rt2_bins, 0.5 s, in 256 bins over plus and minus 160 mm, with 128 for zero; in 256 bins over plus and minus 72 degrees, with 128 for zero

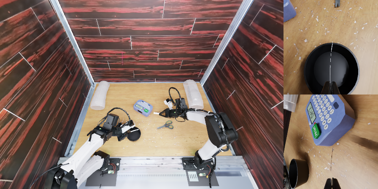R 325 -92 78, 23 79 -56, 29 -61 -74, 0. L 176 148 96, 25 -62 -75, -93 -38 0, 0. Camera -127 58 876, 63 0 -77, -1 -100 -1

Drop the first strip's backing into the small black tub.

0 125 111 100 131 148 97 255 128 128 128 128 128 128 255
